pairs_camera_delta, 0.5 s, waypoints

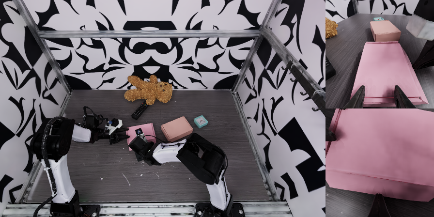R -102 212 929, -23 5 97, 92 -31 24, 0. L -195 133 949, 92 3 38, 22 77 -60, 45. Camera 878, 1 -63 -78

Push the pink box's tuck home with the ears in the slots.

R: position x=-11 y=-12 z=+4 rotation rx=+1.1 ry=-1.6 rz=+0.6 | L: position x=-1 y=+9 z=+4 rotation rx=-2.1 ry=-1.1 rz=+0.2 grip=+1
